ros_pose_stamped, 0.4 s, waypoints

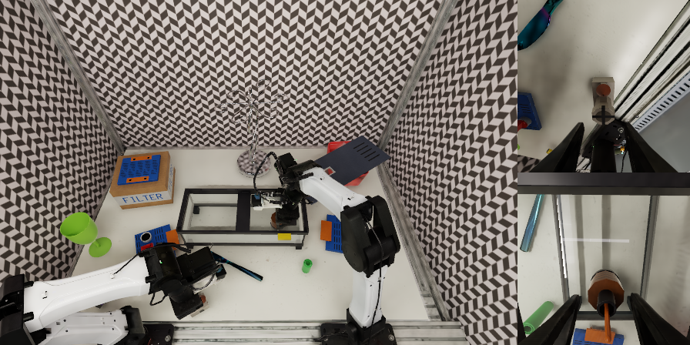R 340 -103 95, 1 27 -96, 100 0 1, 68. L 81 156 96, 1 -1 -100, -87 -49 0, 51. Camera -119 -37 889, 63 0 -78, 0 -100 -1
right_pose: {position: {x: 0.3396, y: -0.1025, z: 0.0947}, orientation: {x: -0.699, y: -0.702, z: -0.097, w: 0.092}}
right_gripper: {position: 0.0679}
left_pose: {position: {x: 0.0812, y: 0.1558, z: 0.0964}, orientation: {x: 0.863, y: -0.505, z: 0.005, w: 0.001}}
left_gripper: {position: 0.0508}

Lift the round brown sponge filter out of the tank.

right_pose: {position: {x: 0.3419, y: -0.1007, z: 0.0803}, orientation: {x: -0.698, y: -0.703, z: -0.102, w: 0.089}}
right_gripper: {position: 0.0686}
left_pose: {position: {x: 0.0812, y: 0.1558, z: 0.0964}, orientation: {x: 0.863, y: -0.505, z: 0.004, w: 0.002}}
